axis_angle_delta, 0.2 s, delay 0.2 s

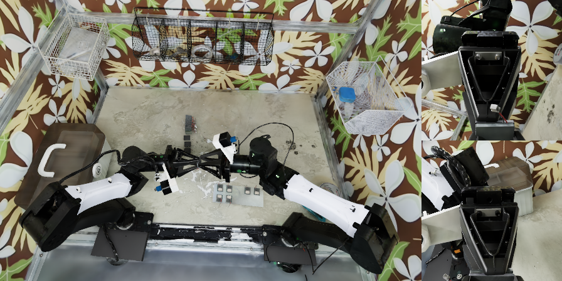R 146 27 281, 4 99 -14, 96 -8 -26, 28. L 148 50 271, 4 -99 16, -27 -17 -95, 22. Camera -169 -16 926, 52 3 -85, 9 -100 2

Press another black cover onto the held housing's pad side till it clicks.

right position: -0.9 0.1 0.2; rotation: -0.03 0.25 0.97 2.0; gripper: 1.5
left position: -0.8 -0.5 0.3; rotation: -0.25 -0.26 -0.93 2.0; gripper: 0.8
